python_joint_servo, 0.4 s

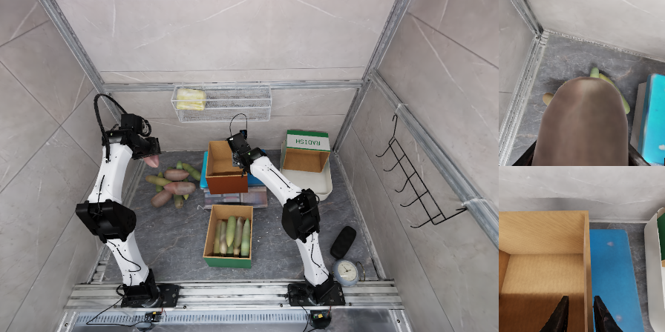R joints 33 124 118 -43 22 22, 511 -44 217, 72 3 -69, 4 -100 0, 26. L joints 4 116 127 -67 -5 -11, 498 352 276, 55 12 -82, 26 -96 4, 61. Camera -109 -72 913, 63 1 -78, -1 -100 -2
right.servo_j([0.582, 2.159, 2.062, -0.743, 0.386, 0.389])
right.gripper.move(0.026)
left.servo_j([0.068, 2.020, 2.213, -1.170, -0.085, -0.184])
left.gripper.move(0.061)

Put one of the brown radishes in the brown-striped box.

right.servo_j([0.600, 2.107, 2.053, -0.755, 0.411, 0.389])
left.gripper.move(0.021)
